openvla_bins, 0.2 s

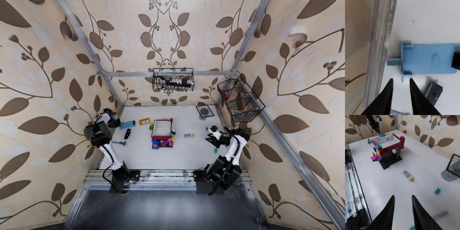R 257 161 745, -65 -2 76, 61 -61 50, 34. L -536 110 1019, -4 43 90, 97 -21 14, 32. Camera 896, -2 -64 -77

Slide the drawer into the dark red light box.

128 128 128 128 128 128 92 128 132 134 127 128 128 83
